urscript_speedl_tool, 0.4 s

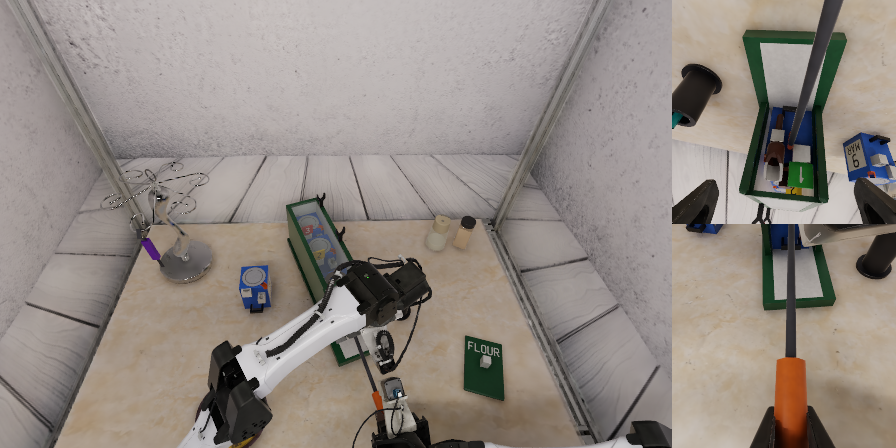R 110 762 218, -24 64 73, 96 3 29, 20. L 63 691 396, -8 89 45, -92 11 -37, 94. Camera 863, 1 72 69, 100 -2 0

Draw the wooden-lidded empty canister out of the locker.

speedl(in_tool([0.011, -0.004, 0.015, 0.01, 0.00, 0.00]), a=5) # right
rq_move(255) # right
speedl(in_tool([0.000, 0.000, 0.000, 0.00, 0.00, 0.00]), a=5) # left
rq_move(1) # left
